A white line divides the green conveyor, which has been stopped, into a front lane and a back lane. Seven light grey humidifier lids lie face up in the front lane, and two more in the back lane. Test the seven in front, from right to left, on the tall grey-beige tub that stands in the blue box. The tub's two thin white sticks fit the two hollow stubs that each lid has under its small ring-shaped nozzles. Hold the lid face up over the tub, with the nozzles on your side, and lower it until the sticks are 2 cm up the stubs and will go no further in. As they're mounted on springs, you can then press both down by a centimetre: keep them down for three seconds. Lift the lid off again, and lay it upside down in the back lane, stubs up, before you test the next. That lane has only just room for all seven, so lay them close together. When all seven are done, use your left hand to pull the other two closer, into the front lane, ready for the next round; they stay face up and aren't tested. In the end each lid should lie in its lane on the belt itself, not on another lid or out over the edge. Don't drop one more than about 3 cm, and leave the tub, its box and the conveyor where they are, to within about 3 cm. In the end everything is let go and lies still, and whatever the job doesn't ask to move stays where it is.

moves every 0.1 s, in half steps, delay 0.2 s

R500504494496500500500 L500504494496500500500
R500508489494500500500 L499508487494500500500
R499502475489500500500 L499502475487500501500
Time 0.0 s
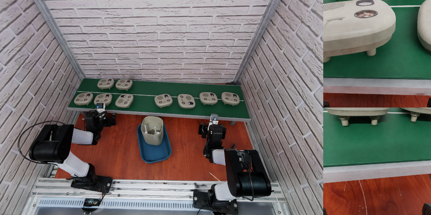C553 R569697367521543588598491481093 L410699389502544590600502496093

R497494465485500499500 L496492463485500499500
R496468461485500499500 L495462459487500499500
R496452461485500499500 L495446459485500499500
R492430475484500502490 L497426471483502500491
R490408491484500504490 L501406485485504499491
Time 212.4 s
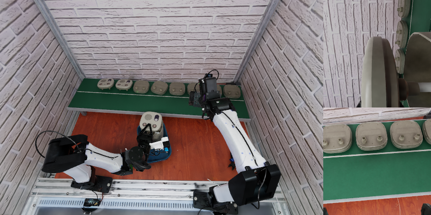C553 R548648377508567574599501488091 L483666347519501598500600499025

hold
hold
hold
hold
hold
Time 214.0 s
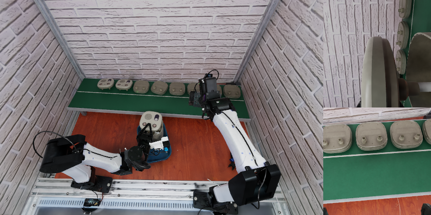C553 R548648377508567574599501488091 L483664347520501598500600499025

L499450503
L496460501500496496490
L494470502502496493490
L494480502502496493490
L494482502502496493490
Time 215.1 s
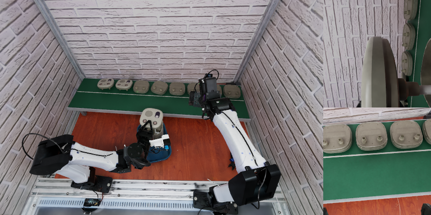C553 R548648377508567574599501488091 L484657347521501598499600499025

L497494499
hold
hold
hold
hold
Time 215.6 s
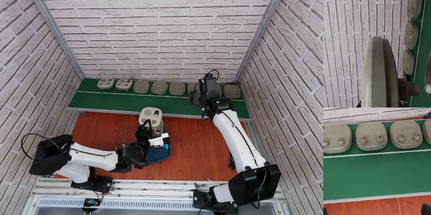C553 R548648377508567574599501488091 L483656347519500598502600499025

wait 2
L502502499500502504490
L503502501498502507490
L504488505496502506490
L507474508494502502490
L514450531490506480490
L520438552485508461490
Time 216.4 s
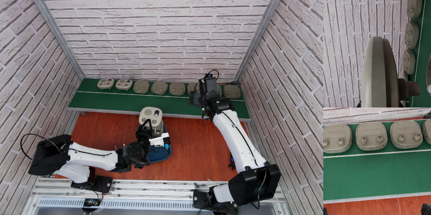C553 R548648377508567574599501488091 L484654347519501598500600499025

L515444595478504438490
L515456621472502423490
L501490646469500414490
L494522657463500411490
L483558659460500413490
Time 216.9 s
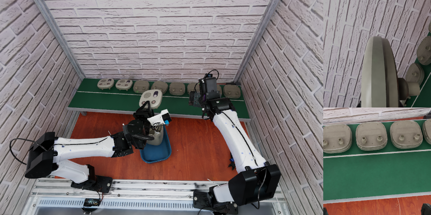C553 R548648377508567574599501488091 L483635367515500599542590493025

L474570658459498411490
L457568650459494406490
L445562646462492403490
L426560636463488400490
L415560630465484400490
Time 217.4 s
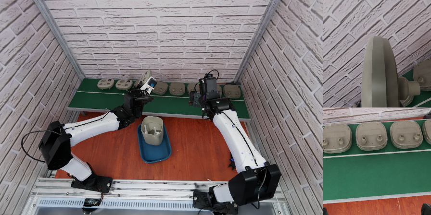C553 R548648377508567574599501488091 L471640401509513599584553486025

L403564619465482400490
L397566611467480399490
L386568598467478399490
L380568589469474398490
L371568578471472398490
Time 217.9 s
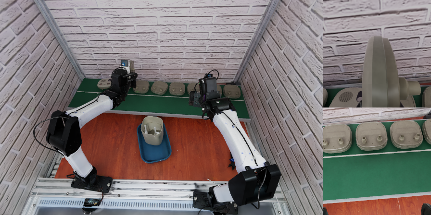C553 R548648377508567574599501488091 L448646424503524597600500497025

L367566571473470397490
L362568558475468398490
L356566550477466397490
L356570537480466398490
L355570529482464400490
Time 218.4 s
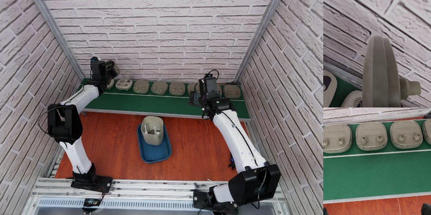C553 R548648377508567574599501488091 L416654440498535594580444523025

L356578517484464403490
L358586510485466405490
L370588503488470419490
L382588501490472431490
L422582504494480451490
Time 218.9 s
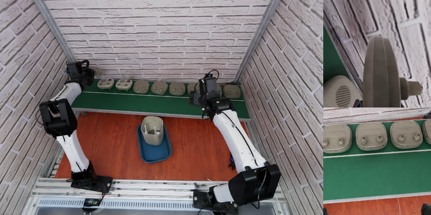C553 R548648377508567574599501488091 L378665444494544590523413544025

L457574510496490467490
L487564516498498479490
L504554520501502487490
L505542519502502493490
L506536515
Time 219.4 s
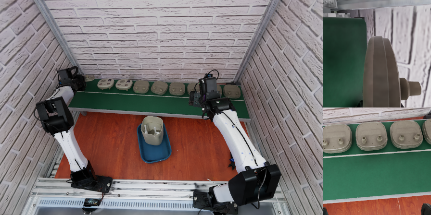C553 R548648377508567574599501488091 L366678443494549587500413550025

L504530511
L506526510
L505528509
L505532507
L504532505
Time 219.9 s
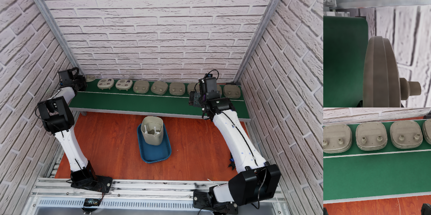C553 R548648377508567574599501488091 L366679445494548588500412548025

L504532505
L505528502496502495490
L505520502
L504508500
hold
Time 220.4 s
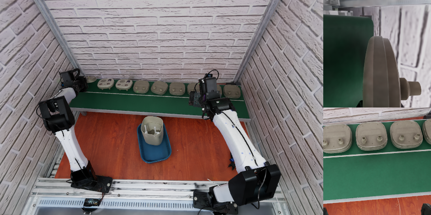C553 R548648377508567574599501488091 L366683445495549587499413549025

hold
hold
hold
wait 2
L500498500500500500520
L499498498500500500520
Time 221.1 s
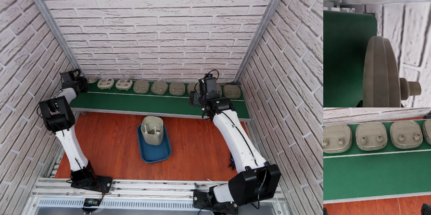C553 R548648377508567574599501488091 L366683445496549587498413549025

L499498498500500500515
hold
hold
hold
L500504496498500501500
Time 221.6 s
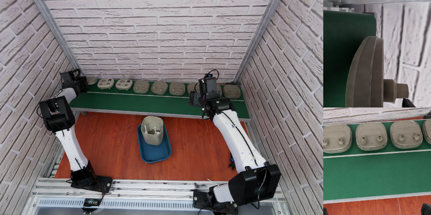C553 R548648377508567574599501488091 L366683445496549587498413549044

L500510496494500500500
L500518496492500501500
L500526494490500502500
L498526484492500501500
L498528473492500501500
L500528455492500501500
L504524443493502503500
L501504435
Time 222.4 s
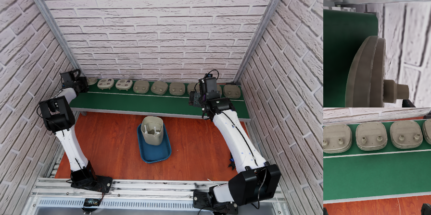C553 R548648377508567574599501488091 L367685445496551586498414551044

L494478440502500506500
L491478450
L492482462501500504500
L494494474
L496508478
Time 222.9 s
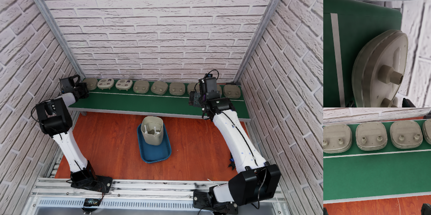C553 R548648377508567574599501488091 L368687435497553585498415553044

L498514479494500500500
L498514479492500501500
L496514480493500503500
L496514480492500501500
L496512480494498500500
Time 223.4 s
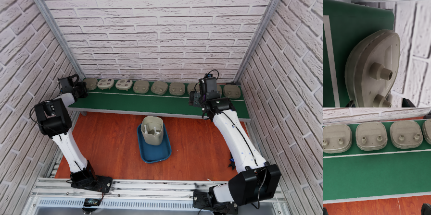C553 R548648377508567574599501488091 L368686435497551586498414551044

L497506486
L499502492
hold
hold
hold
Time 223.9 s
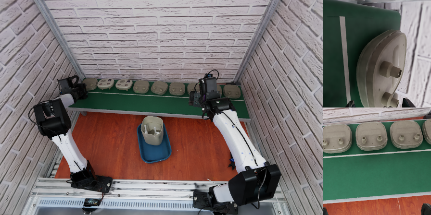C553 R548648377508567574599501488091 L367687432497553585498415553044

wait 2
L501500497
L502498493498500501500
L505480485500498500500
L505460481503496501500
L525430488515490505500
